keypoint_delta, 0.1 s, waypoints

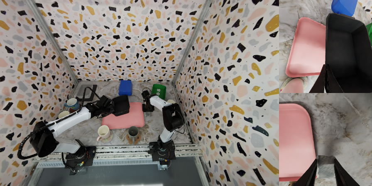R 116 832 486, 1 99 15, 100 -1 4, 40. L -188 747 431, 24 84 48, 86 -42 31, 4. Camera 891, 4 76 64, 100 -5 0

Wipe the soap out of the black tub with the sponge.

R451491497508499509495501492 L486476522530479506546483504
